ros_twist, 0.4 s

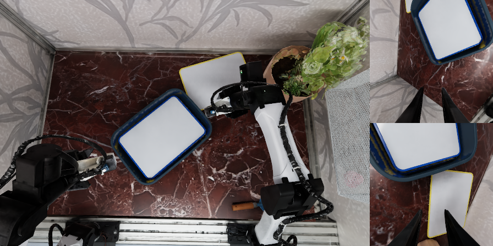R 474 -173 117, 18 36 -91, 88 36 31, 42. L 270 231 246, 47 -13 -87, -87 -24 -43, 29. Camera 252 -37 828, 20 0 -98, 2 -100 0

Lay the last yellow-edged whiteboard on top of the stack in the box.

right_twist: {linear: {x: 0.070, y: -0.059, z: -0.088}, angular: {x: -0.03, y: 0.02, z: -0.12}}
right_gripper: {position: 0.042}
left_twist: {linear: {x: 0.000, y: 0.000, z: 0.000}, angular: {x: 0.00, y: 0.00, z: 0.00}}
left_gripper: {position: 0.029}
